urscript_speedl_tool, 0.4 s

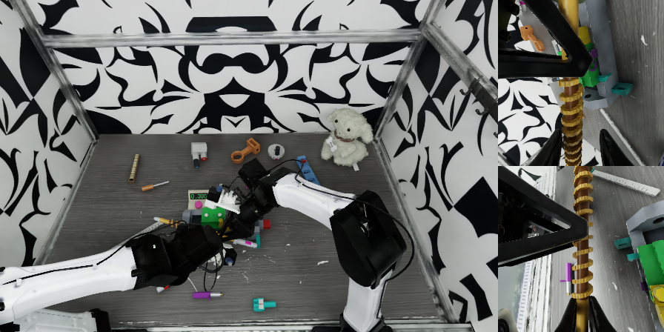R -71 722 360, -70 63 -32, 5 50 86, 10. L -143 704 356, 2 67 74, -27 72 -64, 34. Camera 861, 0 77 64, 100 0 0

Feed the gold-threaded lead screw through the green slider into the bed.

speedl(in_tool([-0.038, 0.090, -0.097, -0.19, -0.08, -0.10]), a=5) # right
rq_move(255) # right
speedl(in_tool([-0.066, 0.032, -0.073, -0.24, 0.04, -0.11]), a=5) # left
rq_move(159) # left
